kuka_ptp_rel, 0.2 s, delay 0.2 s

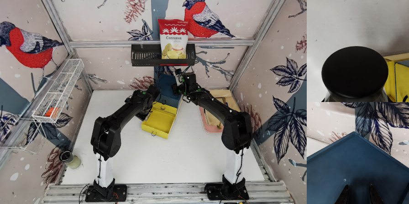R joints 24 116 100 -14 1 0, 551 -75 235, 80 33 -50, 38 -93 -1, 33. L joints -31 113 102 -66 -19 -90, 393 133 154, 33 19 -92, 84 -50 20, 46. Camera -125 66 884, 64 0 -77, -1 -100 0

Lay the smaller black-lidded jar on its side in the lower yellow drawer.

R: PTP_REL {A1 0.06, A2 0.05, A3 0.07, A4 -0.03, A5 0.05, A6 0.03}
R: GRIP(33.1)
L: PTP_REL {A1 -1.35, A2 2.42, A3 3.04, A4 -0.19, A5 2.33, A6 -1.76}
L: GRIP(25.3)
